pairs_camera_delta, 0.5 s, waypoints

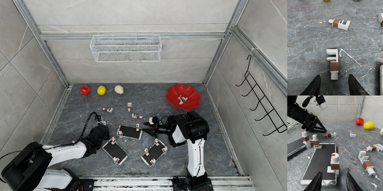R 6 198 907, -97 -8 23, 20 -75 63, 39. L -257 210 909, -9 -19 98, 99 -9 8, 44. Camera 879, 0 -65 -76

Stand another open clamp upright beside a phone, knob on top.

R: position x=+0 y=+0 z=+0 rotation rx=+0.0 ry=+0.3 rz=+0.1 grip=+1 | L: position x=-2 y=+3 z=+38 rotation rx=+1.4 ry=+0.8 rz=-0.6 grip=+1
